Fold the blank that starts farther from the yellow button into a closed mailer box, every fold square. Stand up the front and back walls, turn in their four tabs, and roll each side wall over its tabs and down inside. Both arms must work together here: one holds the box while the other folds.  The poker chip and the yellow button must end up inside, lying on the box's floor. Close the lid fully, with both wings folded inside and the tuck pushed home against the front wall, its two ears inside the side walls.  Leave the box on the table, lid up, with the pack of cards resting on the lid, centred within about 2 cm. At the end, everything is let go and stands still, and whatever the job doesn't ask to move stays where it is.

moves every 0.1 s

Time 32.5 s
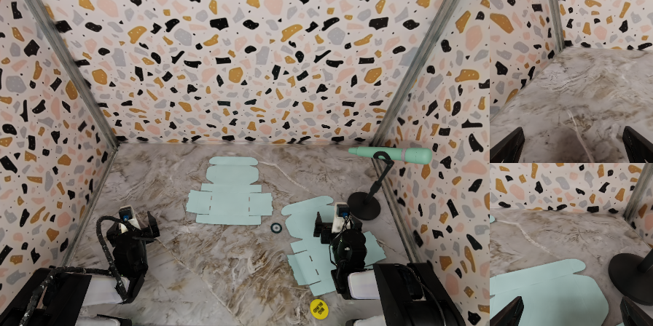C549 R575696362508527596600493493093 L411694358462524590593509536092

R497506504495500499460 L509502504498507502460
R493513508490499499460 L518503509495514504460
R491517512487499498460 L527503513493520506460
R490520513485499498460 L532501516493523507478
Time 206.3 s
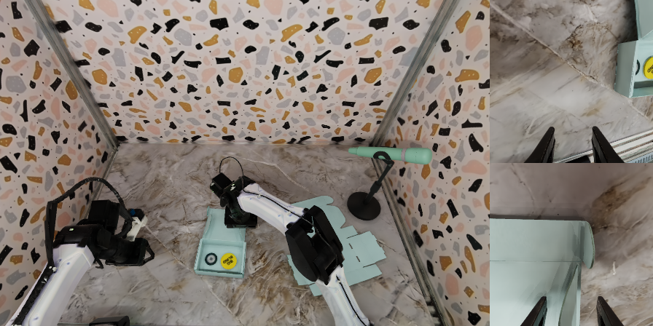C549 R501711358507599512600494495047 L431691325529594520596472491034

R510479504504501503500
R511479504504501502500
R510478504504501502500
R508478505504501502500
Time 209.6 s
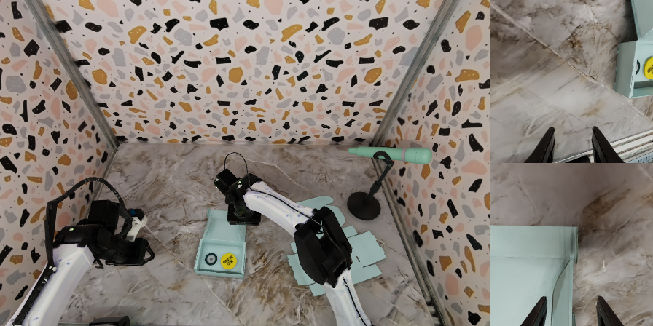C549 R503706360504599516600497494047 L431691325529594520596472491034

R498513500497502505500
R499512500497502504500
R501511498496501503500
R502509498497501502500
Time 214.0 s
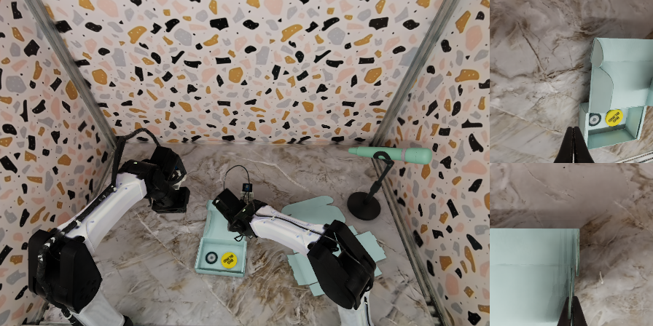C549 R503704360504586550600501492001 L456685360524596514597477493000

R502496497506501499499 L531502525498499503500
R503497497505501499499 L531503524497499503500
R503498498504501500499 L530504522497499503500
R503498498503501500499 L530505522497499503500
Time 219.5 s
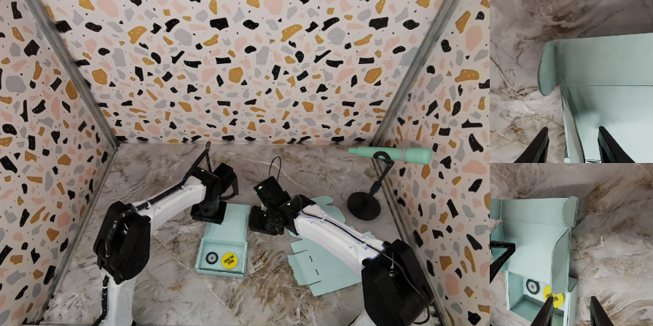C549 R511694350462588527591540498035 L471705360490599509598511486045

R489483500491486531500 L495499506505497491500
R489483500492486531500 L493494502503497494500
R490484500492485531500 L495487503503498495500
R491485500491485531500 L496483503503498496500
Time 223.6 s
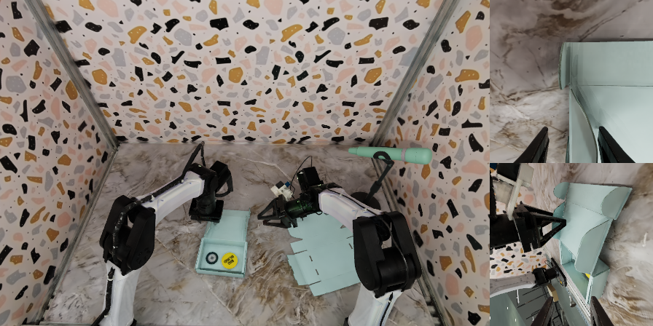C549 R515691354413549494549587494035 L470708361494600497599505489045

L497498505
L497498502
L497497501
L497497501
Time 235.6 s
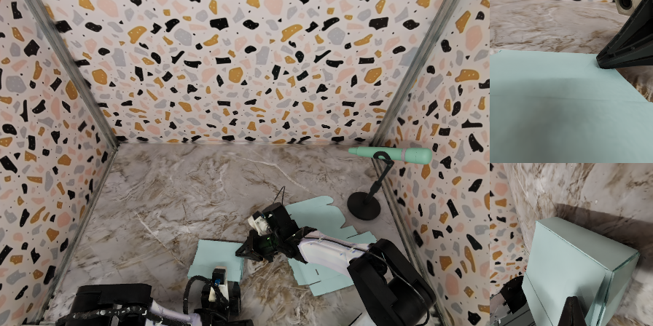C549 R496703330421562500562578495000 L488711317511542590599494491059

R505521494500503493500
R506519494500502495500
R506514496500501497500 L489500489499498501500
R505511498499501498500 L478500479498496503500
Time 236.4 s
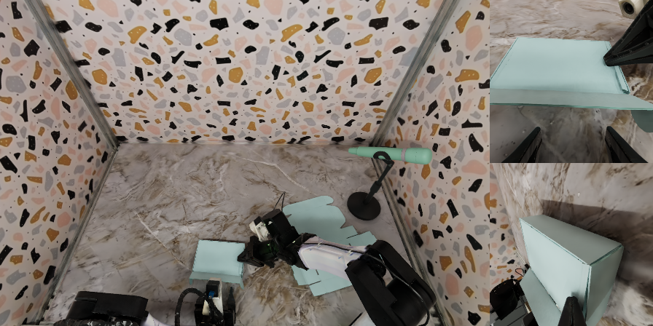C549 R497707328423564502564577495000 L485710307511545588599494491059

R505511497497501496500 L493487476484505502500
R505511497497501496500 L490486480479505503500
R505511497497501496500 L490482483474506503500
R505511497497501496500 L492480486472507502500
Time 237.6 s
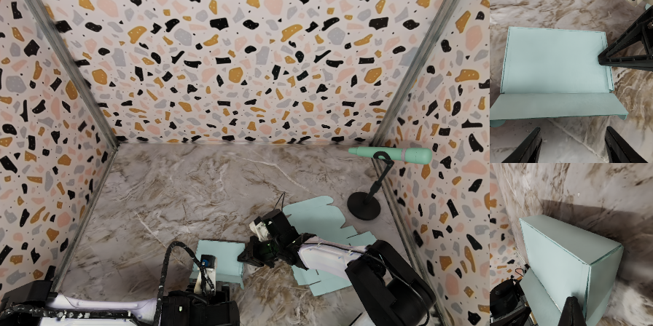C549 R497707328423564502564577495000 L482698307518576562598487488059

R504510497497500497500 L501493501496500496500
R504510496497500497500 L501493501496500496500
R504510496497500497500 L503494498497502496500
R504510497497500497500 L503495495497503497500
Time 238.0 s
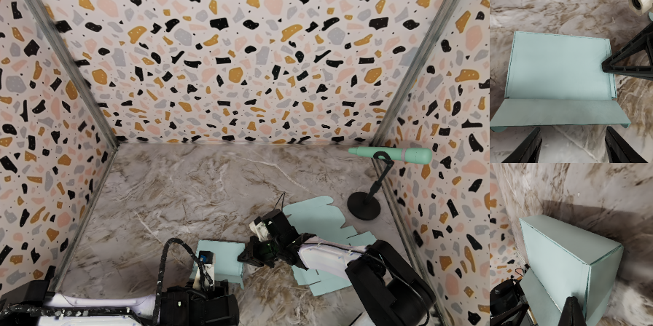C549 R497707328423564502564577495000 L482698309517576563599486491059

R504510497497500497500 L504496494497503497500
R504510496497500497500 L503497494496503497500
R504509496497500497500 L503497494496503497500
R504510497497500497500 L504497494497503497500
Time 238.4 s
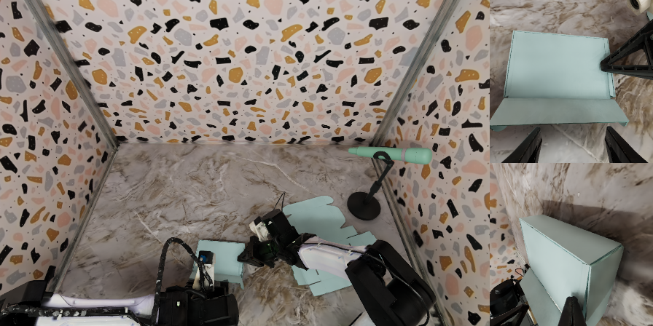C549 R497707328423564502564577495000 L482697309518577562598484490059

R504510496497500497500 L503497495497503498500
R504509497497500497500 L502499496
R504510496497500497500 L501500497
R504510497497500497500
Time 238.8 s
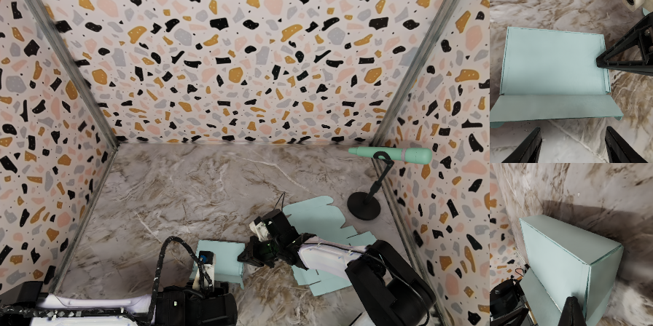C549 R497707328423564502564577495000 L482697308520578559598483489059

R504510497497500497500
R504510496497500497500
R504509496497500497500
R504510497497500497500 L500499502
R504510497497500497500 L500498504500501502500
R504510496497500497500 L500497506499501502500
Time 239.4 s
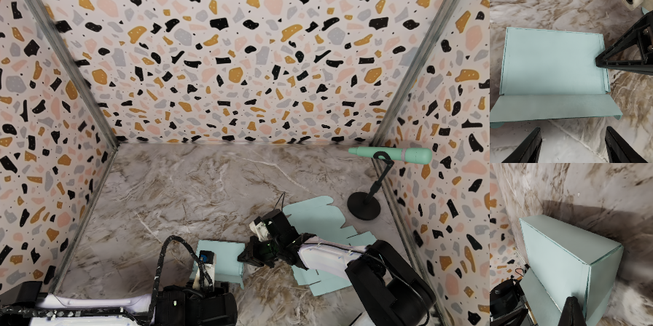C549 R497707328423564502564577495000 L483696308521578559598483488059

R504509497497500497500 L500496508
R504510497497500497500 L500498507499500502500
R504510497497500497500 L500499507498500503500
R504510497497500497500 L500499507498500503500
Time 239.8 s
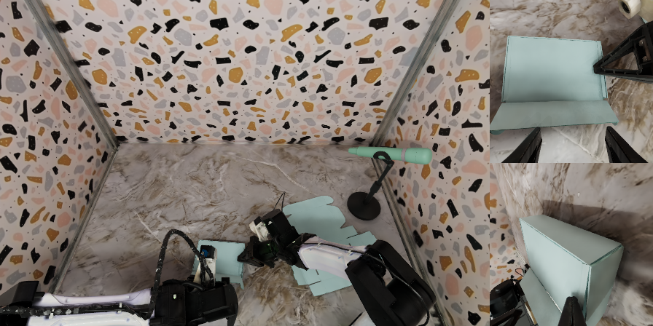C549 R497707328423564502564577495000 L483694310520579558598483488059

R504510496497500497500 L500500507498500503500
R504510496497500497500 L500503506498500503500
R504510497497500497500 L501505507499500503500
R504510497497500497500 L501506506499499503500
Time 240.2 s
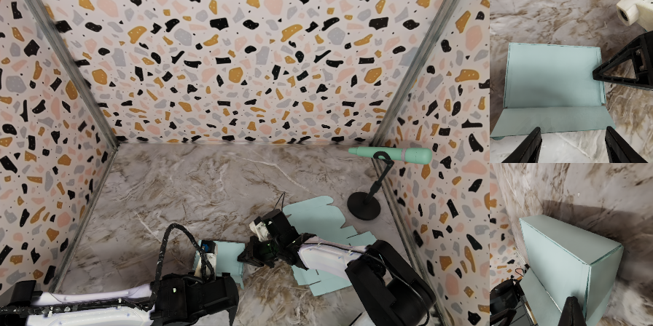C549 R497707328423564502564577495000 L483693312520579558598484489059

R504509497497500497500 L503508506
R504510496497500497500 L504509506499499501500
R504510496497500497500 L504511506
R504510497497500497500 L504513506
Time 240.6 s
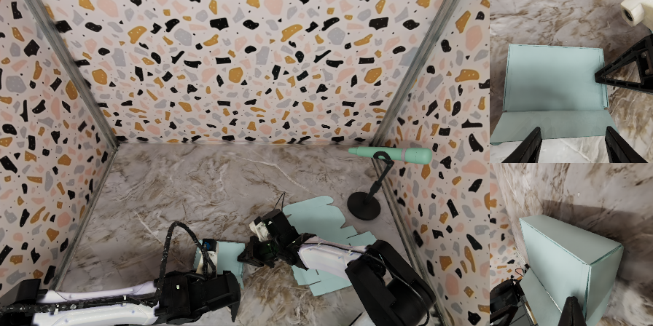C549 R497707328423564502564577495000 L484694314518580558598485490059

R504509497497500497500 L504513504
R504509496497500497500 L501516503
R504510496497500497500 L499518501
R504510497497500497500 L497519500
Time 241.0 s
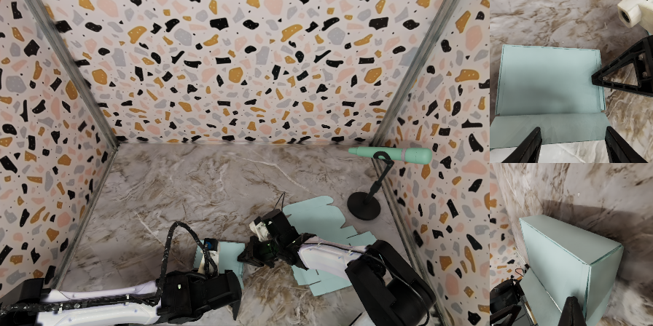C549 R497707328423564502564577495000 L485695314520579558598483489059

R504510497497500497500 L496519498
R504509497497500497500 L496519497500498502500
R504510496497500497500 L496519496
R504509496497500497500 L498518495
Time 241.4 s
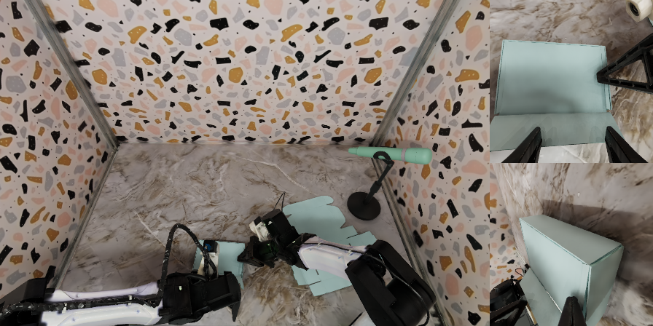C549 R497707328423564502564577495000 L484697314519580557598484490059

R504509497497500497500 L498518495
R504509497497500497500 L498517495
R504510496497500497500 L497517496
R504510496497500497500 L497517496
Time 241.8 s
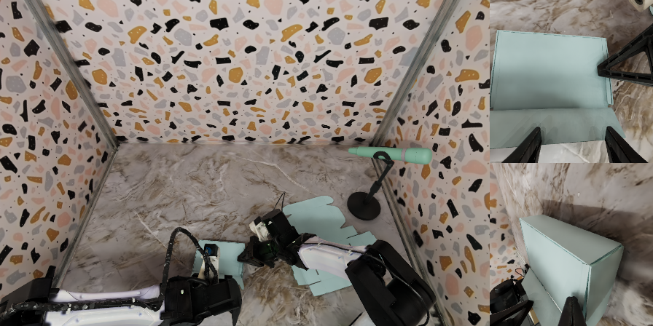C549 R497707328423564502564577495000 L484700312519580557598484490059

R504510497497500497500 L496516496
R504510497497500497500 L496517497
R504509497497500497500 L496518498501498501500
R504510496497500497500 L497517499
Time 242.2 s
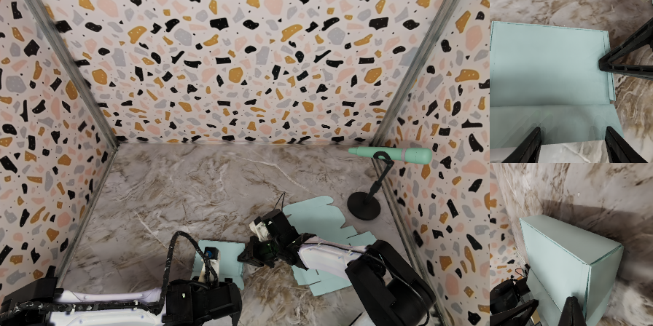C549 R497707328423564502564577495000 L484702311519580556598483490059

R504510496497500497500 L497518499
R504510497497500497500 L498518499
R504510497497500497500 L497518499
R504509496497500497500 L497518500
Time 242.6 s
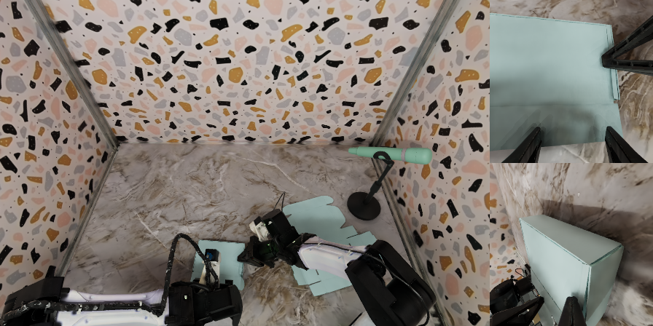C549 R497707328423564502564577495000 L485704310519580556598483490059

R504510497497500497500 L497518501502499502500
R504510497497500497500 L497517501
R504509496497500497500 L496518502
R504509497497500497500 L496517503
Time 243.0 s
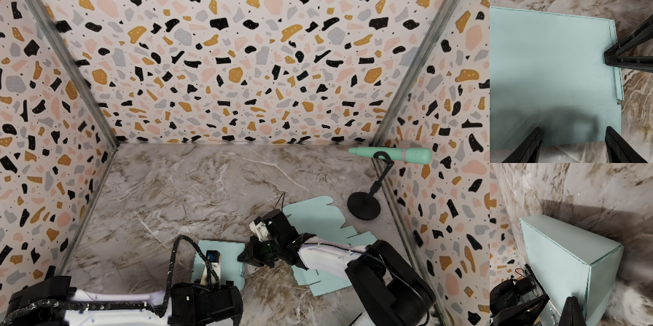C549 R497707328423564502564577495000 L485707311520580556598483490059

R504509497497500497500 L496517504
R504510496497500497500 L496516505
R504510496497500497500 L496516506501501503500
R504510497497500497500 L494515506501500503500
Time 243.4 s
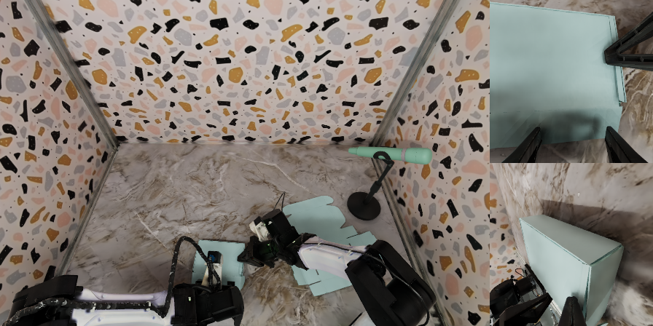C549 R497707328423564502564577495000 L486709311520580557598483489059

R504509497497500497500 L493515508501500503500
R504510497497500497500 L494515508500500503500
R504510496497500497500 L494514508500500503500
R504510496497500497500 L500500500500500500500
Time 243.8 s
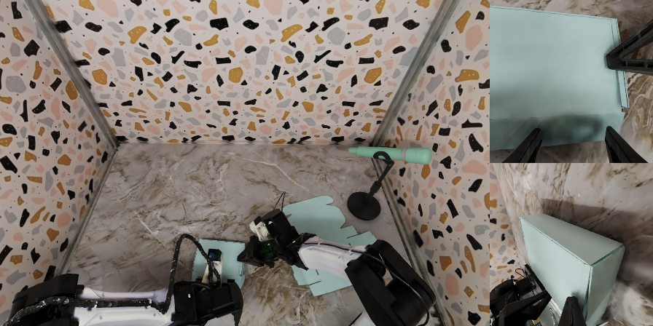C549 R497707329423564502564577495000 L486709313520580557598484488059

R505510496497500497500 L500500500
R505510496497500497500
R505510496497500497500
R504510495497500497500
R504510495497500497500 L487496494502497504500
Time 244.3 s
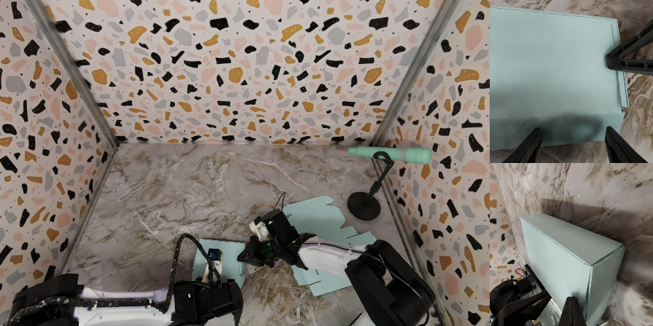C549 R497707329423564503564577495000 L485709313520580557598484488059

R505510496497500497500 L474491487504494509500
R505510496497500497500 L471491488504493509500
R504510496497500497500 L472485486510492509500
R504509495497500497500 L472482485515492510500
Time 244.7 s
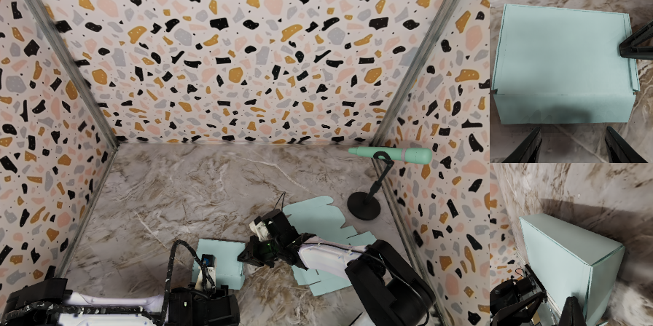C549 R497707329423564503564577495000 L480706308513579560599491490059

R505510496497500497500 L478485487515496511500
R505510496497500497500 L483489493513500511500
R505510496497500497500 L485494499510502512500
R504510495497500497500 L489498498509504513500
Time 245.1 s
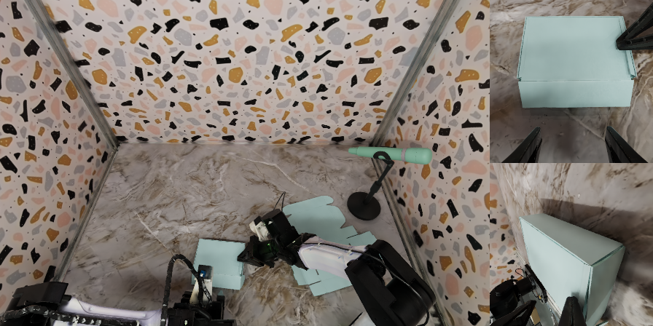C549 R497707329423564503564577495000 L477703304510574566599497488059

R504510495497500497500 L491499497509509517500
R505509496497500497500 L492500498509512520500
R505509496497500497500 L490500501509514523500
R505510496497500497500 L490499502509516524500
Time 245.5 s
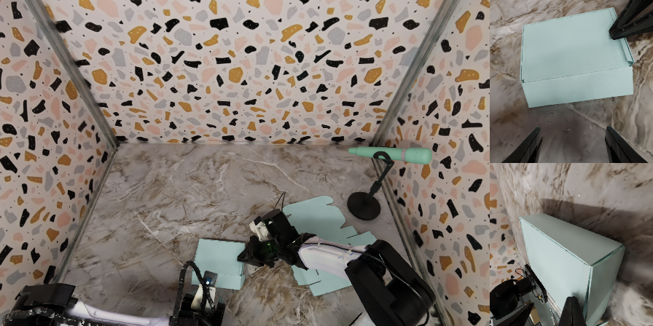C549 R497707329423564503564577495000 L477702302508571570596513477059

R505510495497500497500 L490499503509517525500
R504510495497500497500 L490499504509517526500
R505510496497500497500 L490499505509518527500
R505510496497500497500 L491499506510518527500
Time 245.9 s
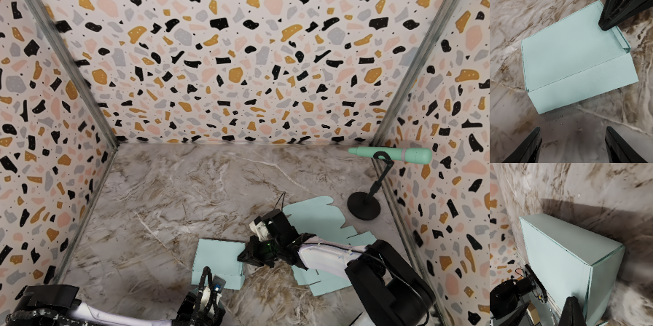C549 R497707329423564503564577495000 L475702302506569572587532463059

R504509496497500497500 L492499507510518527500
R504510495497500497500 L492500508510518527500
R505510496497500497500 L492500509510518527500
R505510496497500497500 L491500509510518527500
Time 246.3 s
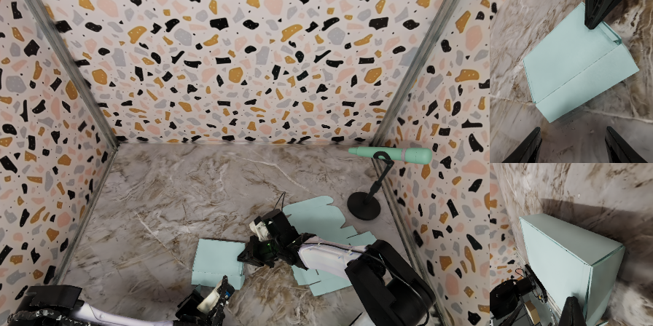C549 R497707329423564503564577495000 L476701303506565576572550451059

R505510496497500497500 L491501509510518527500
R504510495497500497500 L491503509510518527500
R504510495497500497500 L492503509510518527500
R505510496497500497500 L493503509510518527500
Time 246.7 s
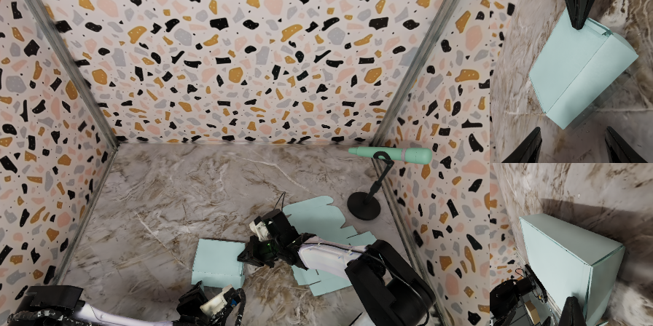C549 R497707329423564503564577495000 L475701304506562579550566444059

R505510496497500497500 L494503509509518526500
R505510496497500497500 L494504509509518526500
R504510495497500497500 L494505509510518526500
R504510495497500497500 L494504509510517525500
